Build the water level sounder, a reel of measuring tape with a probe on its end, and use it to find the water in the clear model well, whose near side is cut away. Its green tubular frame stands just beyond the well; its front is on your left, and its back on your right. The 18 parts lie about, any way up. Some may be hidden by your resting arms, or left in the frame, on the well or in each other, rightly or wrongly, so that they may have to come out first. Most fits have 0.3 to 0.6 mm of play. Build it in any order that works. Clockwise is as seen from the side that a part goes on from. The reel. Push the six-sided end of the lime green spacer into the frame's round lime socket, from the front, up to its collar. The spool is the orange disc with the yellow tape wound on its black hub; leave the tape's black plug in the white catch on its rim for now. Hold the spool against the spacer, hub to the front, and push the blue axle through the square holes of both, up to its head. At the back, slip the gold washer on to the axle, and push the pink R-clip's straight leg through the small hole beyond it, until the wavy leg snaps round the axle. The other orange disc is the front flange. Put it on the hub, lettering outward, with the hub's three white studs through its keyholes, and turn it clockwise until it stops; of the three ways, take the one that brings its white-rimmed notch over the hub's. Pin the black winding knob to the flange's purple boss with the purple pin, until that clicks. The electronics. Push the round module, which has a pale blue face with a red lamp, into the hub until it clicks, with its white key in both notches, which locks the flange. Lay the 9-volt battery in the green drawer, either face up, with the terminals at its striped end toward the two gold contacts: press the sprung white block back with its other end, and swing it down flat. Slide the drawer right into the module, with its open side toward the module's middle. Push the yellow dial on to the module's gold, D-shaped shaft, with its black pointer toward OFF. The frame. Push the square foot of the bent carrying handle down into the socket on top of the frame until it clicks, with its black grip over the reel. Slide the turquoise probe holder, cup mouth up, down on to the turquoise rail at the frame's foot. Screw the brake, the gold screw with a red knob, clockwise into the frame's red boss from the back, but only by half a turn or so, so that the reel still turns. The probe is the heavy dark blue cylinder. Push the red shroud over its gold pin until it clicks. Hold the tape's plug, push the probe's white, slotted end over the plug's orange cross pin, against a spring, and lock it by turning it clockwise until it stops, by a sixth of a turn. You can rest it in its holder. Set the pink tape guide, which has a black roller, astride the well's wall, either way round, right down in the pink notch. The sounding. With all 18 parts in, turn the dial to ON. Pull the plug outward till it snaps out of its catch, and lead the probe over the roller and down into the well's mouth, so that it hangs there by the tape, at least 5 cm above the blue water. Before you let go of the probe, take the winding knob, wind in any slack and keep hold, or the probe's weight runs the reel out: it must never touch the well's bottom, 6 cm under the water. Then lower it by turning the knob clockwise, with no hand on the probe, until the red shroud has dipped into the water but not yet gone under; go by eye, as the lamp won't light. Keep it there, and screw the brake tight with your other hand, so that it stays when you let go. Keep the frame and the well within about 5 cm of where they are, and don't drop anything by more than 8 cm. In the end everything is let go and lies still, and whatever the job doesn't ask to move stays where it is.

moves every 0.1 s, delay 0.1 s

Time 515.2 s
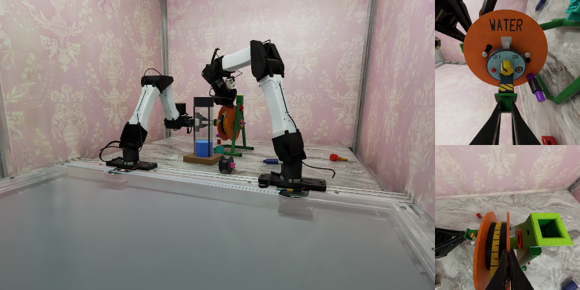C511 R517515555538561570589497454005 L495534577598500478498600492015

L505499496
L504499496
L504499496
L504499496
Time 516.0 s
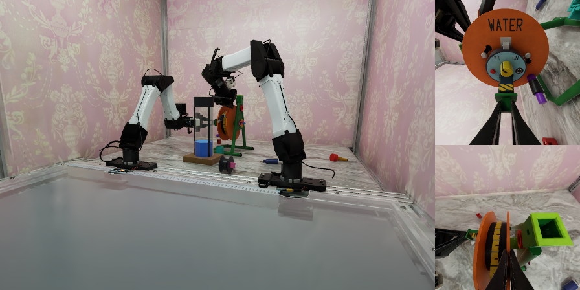C511 R517515555538561570589497454005 L495534577598500479498600493015

L502499498
L502499498
L502499498
L501499498
L501499498
L501499498
L501499498
L501499498
L501499498
L501499498
L501499498
L505499496
L509499494
L513500492
L514500491
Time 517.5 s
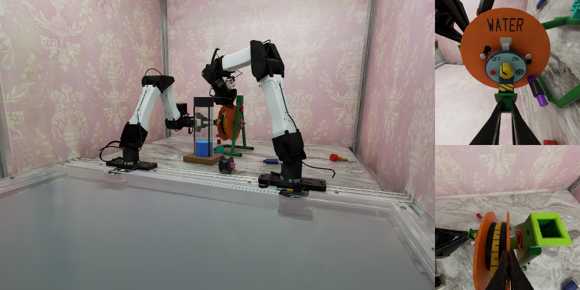C511 R517515555538561570589497454005 L497534576598500479499600493015

L510500492
L507500493
L507500492
L507500492
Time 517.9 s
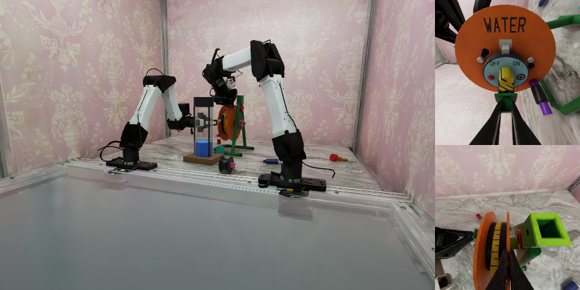C511 R518515555538561569589498454005 L500534575598500480499600493015

L508500491499502500490
L509500490
L508500490
L504500492
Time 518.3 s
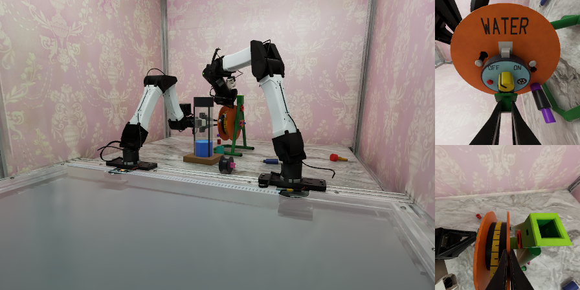C511 R518515555538561569588498453005 L503534574598499481499600492015

L501500494
L499500495
L499500495
L499500495
L499501495
L499500495
L499500495
L499500495
L499500495
L499500496
L499501496
L499501496
L502500495
L504500495
L507500494
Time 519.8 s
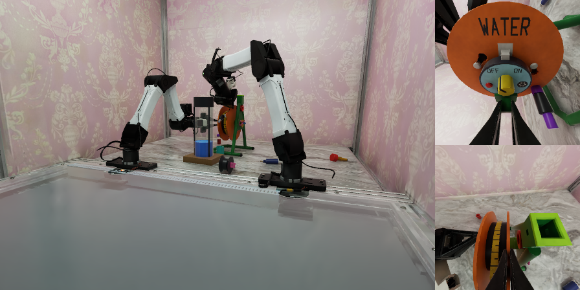C511 R518515555538561569589498454005 L504534573598499481499600492015

L509500494
R497500500501500501496 L509500493
R494499501501499502496 L508500493500503500490
R492499502502499504496 L507500492501504500490
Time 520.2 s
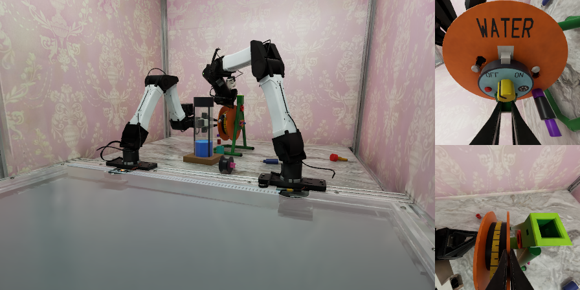C511 R518515555538561569589498454005 L505534572598499481499600491015

R489498503502498505496 L506500492501504500490
R487498503503498506496 L506500492500504500490
R488498503503498506496 L506500492501504500490
R488498503503498506496 L506500492500504500490
R488498503503498506496 L506500492500504500490
R488498503503498506496 L506500492500504500490
R488498503503498506496 L506500492500504500490
R488498503503498505496 L506500492500504500490
R488498503502498505496 L506500492500504500490
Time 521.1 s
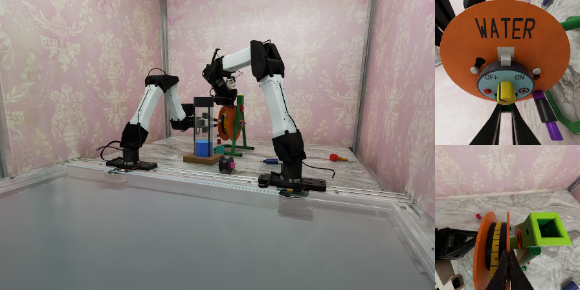C511 R518515555538561570588497453005 L506534572598499481499600491015

R489498503502498505496 L506500492500504500490
R490498504502498505496 L506500492500504500490
R490497504502498505496 L506500492500504500490
R491497504502498505496 L506500492500504500490
R491497504502498505496 L505500492500504500490
R491497504502498505496 L505500492500504500490
R491497504502498505496 L505500492500504500490
R491498504502498505496 L505500492501504500490
R491497504502498505496 L506500492500504500490
R491497504502498505496 L505500492500504500490
R491497503502498505496 L505500492500504500490
R498499502501500502496 L503500496500502501490
R504500500500501499496 L500501501500499501490
R504500500500501499515 L500500500500500501515
R504500500500501499515 L500500500501500500515
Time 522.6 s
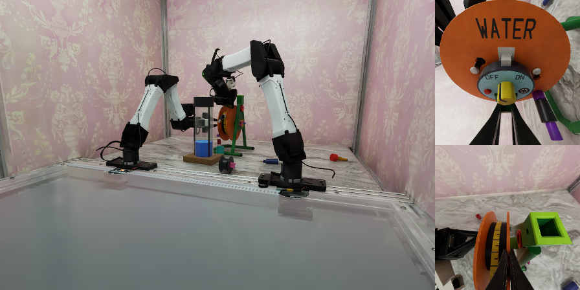C511 R517515556538560570588499453007 L506535572598500481498599490016

R505501498499501498512 L500500500501500500513
R510503495496501495500 L498494503505500498500
R511503495496501494500 L498493502506500498500
R511503494495500494500 L497493502506500498500
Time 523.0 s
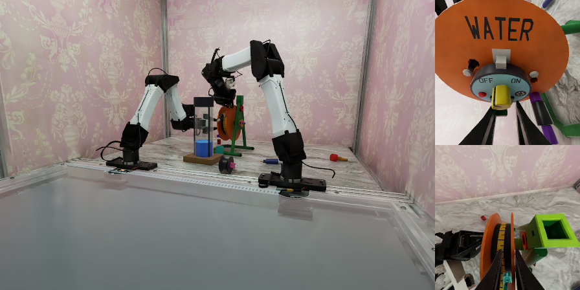C511 R516514557535560572588504453019 L507536571598501481496599486029

R510503494495500494500 L497493502506500498500
R510503494495500494500 L498493502505500498500
R506498488496500494500 L489493504504500498500
R503493482496501494500 L480494506504500498500
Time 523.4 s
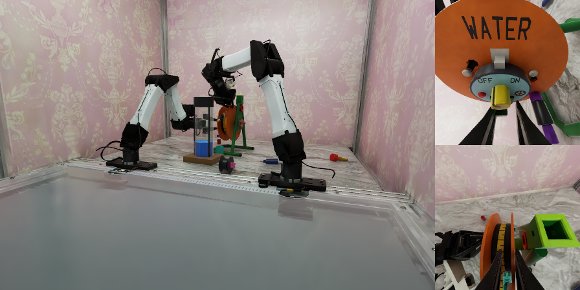C511 R516514557535560572588504453019 L507536572598501481497599488029

R498486474496501495500 L470494506503500498500
R496478468496501496500 L462494507
R511475466492502497500 L470480512490499502500
R526477464487502498500 L483463515479499504500
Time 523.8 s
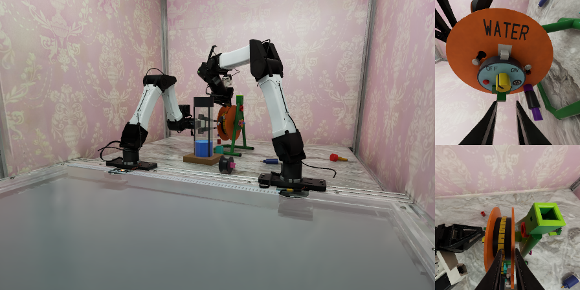C511 R511511551534561571590501456020 L499537574599501483497599488029

R558491463476505497521 L501445511470499506500
R579506463468507495521 L511436508463499508500
R588522462462509498511 L516438500454499510500
R585532459458508500500 L518444493447499512500
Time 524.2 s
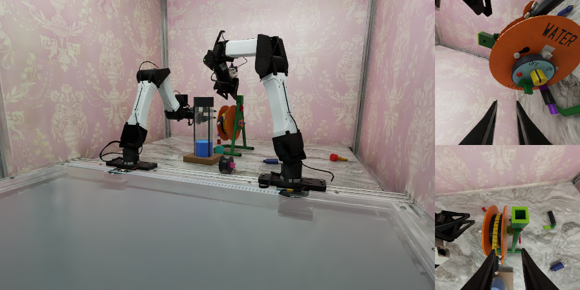C511 R519505545529571563589503455040 L498521578599501484493593465029

R578540460457508505500 L519453491444499513500
R573543462458508509500 L518457493444499514500
R569548471462507511500 L520465499447499513500
R565553479464505512500 L521471504450499512500
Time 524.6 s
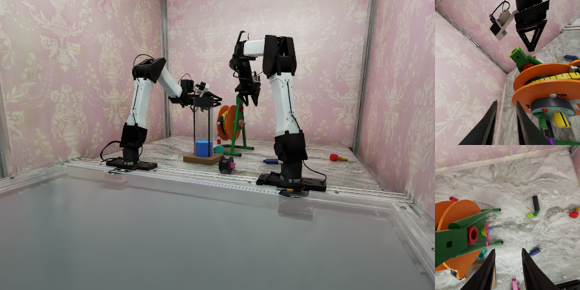C511 R542513541525589537584499446040 L505505575598504481483565426029

R561561487467502510500 L520480508459500510500
R558566492468498509500 L519490513466500508500
R557563494473494508500 L512502513476499506500
R557558496477492507500 L506508510484499505500
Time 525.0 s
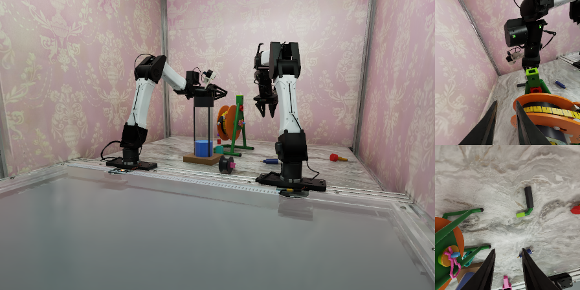C511 R563529544513598515582498443040 L512498577598505479478530407029

R559553496481489505500 L502504506491499503500
R559552496483486504500 L502499505496500501500
R556553493484484503500 L502497505
R553553490484483502500 L502497505
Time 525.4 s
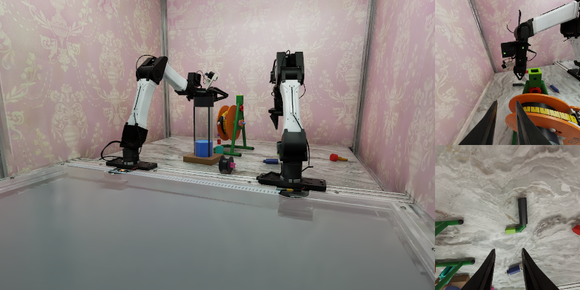C511 R578542549508599510586498449040 L512499577598507479478522405029

R537549485485487501500 L502498503
R522545481486491501500 L501499502
R511533477487495501500
R506527473486498502500
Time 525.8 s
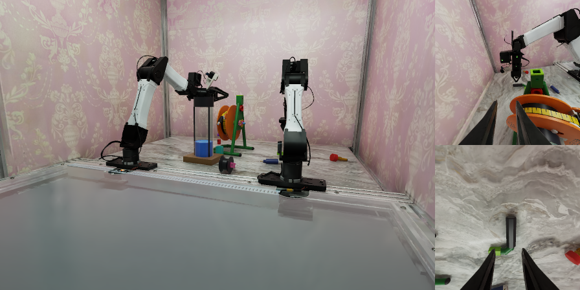C511 R589552553509599510591496459040 L512499578598507479478521405029

R505522471485500502500
R505520469485501502500
R505521467484501502500
R505521467483501502500
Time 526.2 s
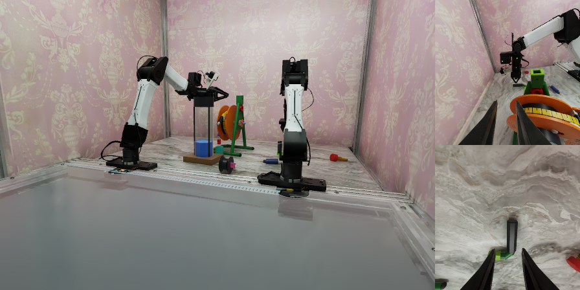C511 R589553554509599512592496461040 L513499578598507479478521405029

R502518469484501502500
R501513473487501502500
R501507478490501502500
R501502483493501501500
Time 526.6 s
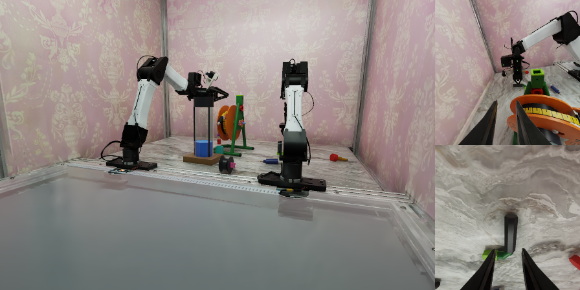C511 R589558550507600504592495462040 L513499578598506479478521405029

R500500489495501501500
R499500494497500500500
R499499497
hold
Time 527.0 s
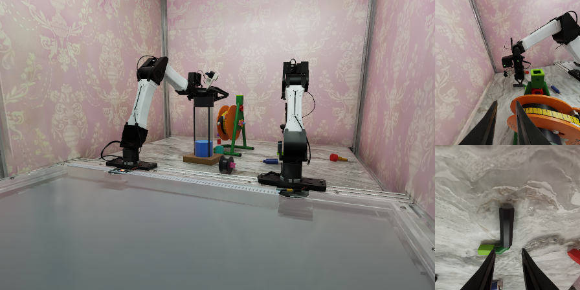C511 R589558546506600498592494462040 L513499578598506479478522405029

hold
R500499502
R500499502
R500499502
R500499502
R500499502
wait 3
R500506502501501499500
R500513502
R500512501
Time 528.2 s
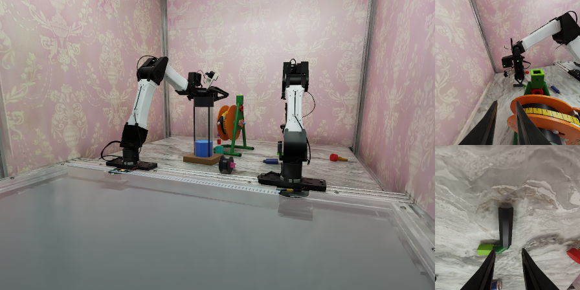C511 R590558546507600498592493462040 L513499578598506479478522405029

R499516499500502498500
R500516500
R500517499500502498500
R499513500
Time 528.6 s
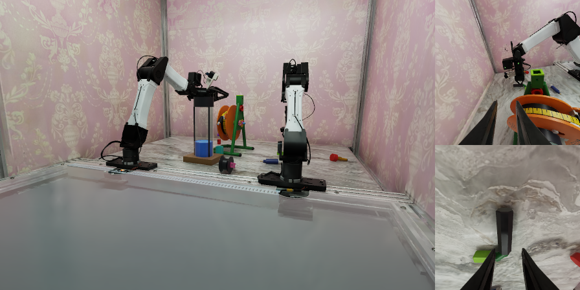C511 R590562546508600499592492461040 L513499578598506479478522405029

R498512501500502498500
R498512501500502498500
R498514500500503498500
R498516498499503499500
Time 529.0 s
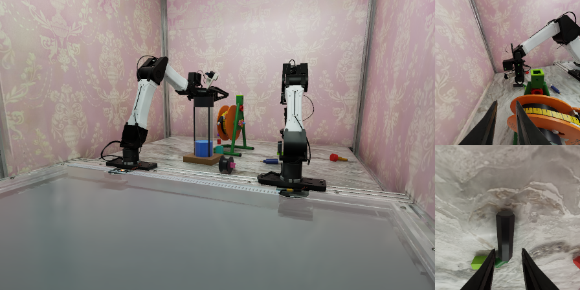C511 R590564547510600500592491461040 L513499578598506479478522405029

R499513498499503499500
R499510499
R498507498
R498506498
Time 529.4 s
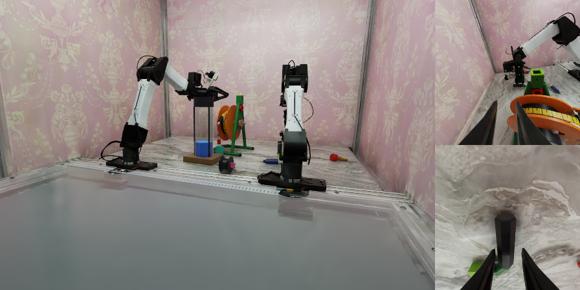C511 R590566547511599499591490460040 L513499578598506479478522405029

R498506497
R498505497
R498505497
R499503499
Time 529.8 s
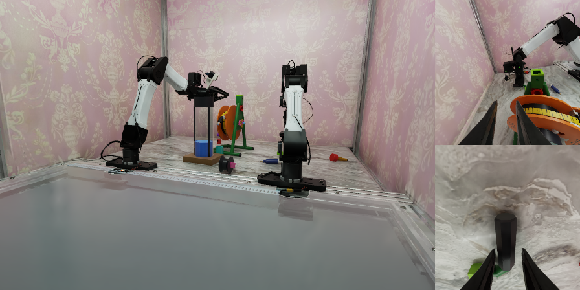C511 R590567546511599499591489460040 L513499578598506479478522405029

hold
hold
hold
R500499500500500500460
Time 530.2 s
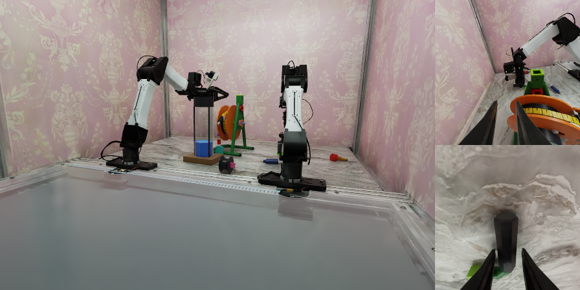C511 R590568546511599498591489459040 L513499578598506479478522405029

R500499500500500500460
R500499500500500500478
R500499500500500500478
R500499500500500500478
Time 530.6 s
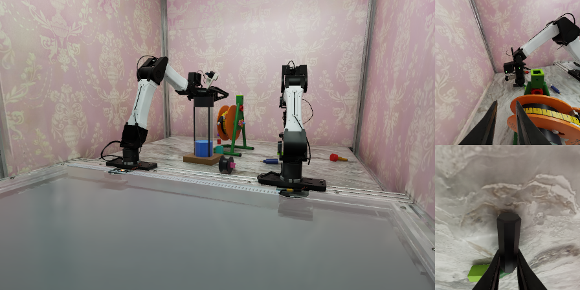C511 R590568546511599498590489459023 L513499578598506479478522405029

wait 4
R500489500
R500478500
R497459503502496498490
R493443506504492496490
R484431509508482491490
R476420511512474487490
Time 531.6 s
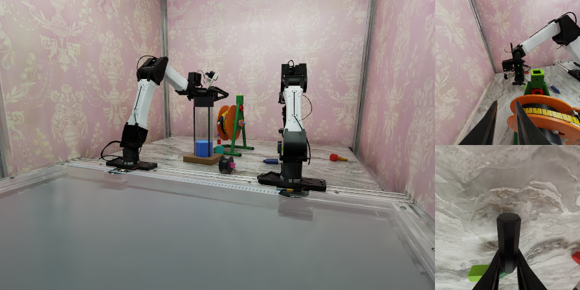C511 R589561547513599498591488462023 L513499578598506479478522405029

R472413512516468483490
R472413514517466480490
R474419512517466478490
R476425511517466476490
